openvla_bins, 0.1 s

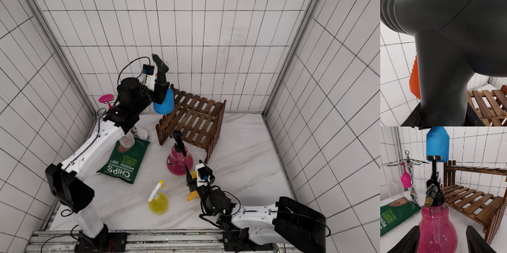R 15 162 750, -38 -76 52, 93 -29 24, 59. L -116 -179 751, 45 -63 63, 89 35 -29, 42. Camera 887, 0 -65 -76

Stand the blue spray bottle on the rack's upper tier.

128 128 128 128 128 128 163 135 113 131 138 132 124 64
